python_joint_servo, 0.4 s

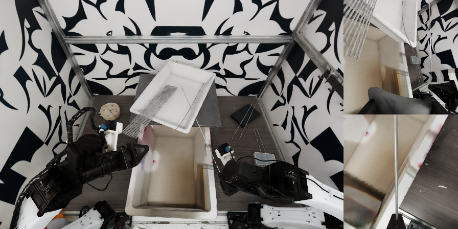R joints 73 55 72 -81 19 43, 112 -139 267, 44 30 -85, 44 -90 -9, 2. L joints -41 43 72 -56 8 -49, 158 144 367, 57 -67 -48, -19 -67 72, 61. Camera -106 48 903, 61 -1 -79, 0 -100 1
right.servo_j([1.269, 0.967, 1.263, -1.411, 0.340, 0.753])
right.gripper.move(0.002)
left.servo_j([-0.715, 0.754, 1.265, -0.986, 0.134, -0.859])
left.gripper.move(0.061)

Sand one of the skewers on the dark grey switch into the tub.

right.servo_j([1.594, 0.970, 1.291, -1.441, 0.465, 0.964])
right.gripper.move(0.000)
left.servo_j([-1.036, 0.691, 1.182, -0.714, -0.163, -1.050])
left.gripper.move(0.057)
